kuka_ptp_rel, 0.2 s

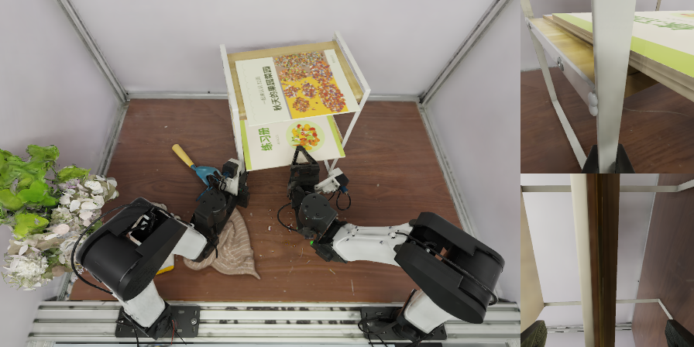R joints 50 105 41 63 46 90, 376 -45 162, 100 7 -4, -4 -3 -100, 93. L joints -32 106 25 71 -9 -2, 377 102 94, 91 -39 -17, -39 -92 1, 11. Camera 9 58 769, 47 0 -88, 1 -100 1

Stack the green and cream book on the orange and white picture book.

R: PTP_REL {A1 0.02, A2 0.15, A3 0.21, A4 -0.15, A5 0.16, A6 0.02}
R: GRIP(91.9)
L: GRIP(4.9)
